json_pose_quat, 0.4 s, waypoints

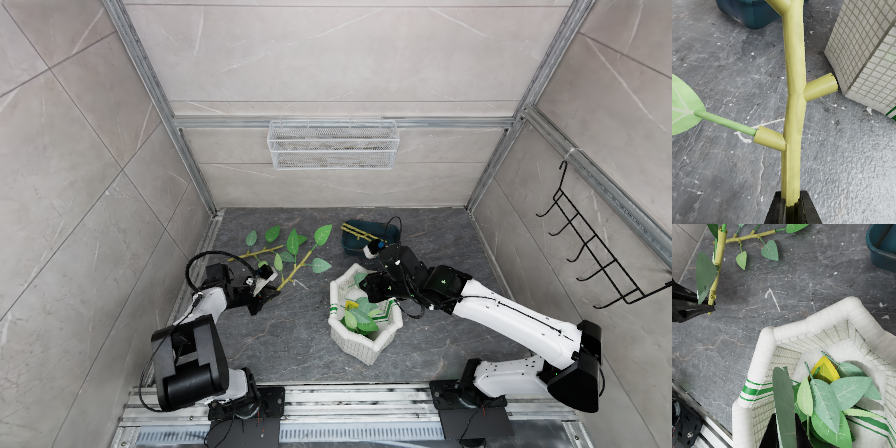R 230 -21 232, 42 54 -73, 41 -83 -38, 6. L 285 249 101, 39 -73 -56, -87 -50 5, 9. Camera -127 77 902, 65 -3 -76, -4 -100 1
{"right": {"position": [0.230, -0.021, 0.232], "rotation": [0.249, -0.918, -0.151, -0.270], "gripper": 0.006}, "left": {"position": [0.285, 0.249, 0.101], "rotation": [0.252, 0.770, -0.434, 0.394], "gripper": 0.009}}

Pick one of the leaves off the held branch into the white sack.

{"right": {"position": [0.223, -0.020, 0.174], "rotation": [0.195, -0.941, -0.242, -0.137], "gripper": 0.000}, "left": {"position": [0.278, 0.245, 0.101], "rotation": [0.277, 0.765, -0.430, 0.392], "gripper": 0.000}}
